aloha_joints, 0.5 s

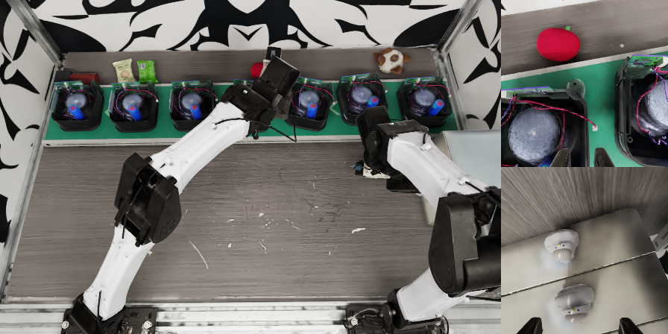R joints 8 99 64 -57 45 -67, 303 -386 103, 7 -71 -70, 96 -15 24, 50. L joints -41 139 128 -41 -20 -23, 504 -54 126, 65 -11 -75, -19 -98 -2, 16. Camera -17 -20 881, 41 2 -91, -1 -100 -2
[-0.708, 2.435, 2.243, -0.721, -0.347, -0.395, 0.19, 0.140, 1.720, 1.112, -0.988, 0.792, -1.174, 0.59]

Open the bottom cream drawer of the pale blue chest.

[-0.708, 2.435, 2.243, -0.721, -0.347, -0.395, 0.19, 0.207, 1.695, 1.008, -0.890, 0.798, -0.672, 0.59]
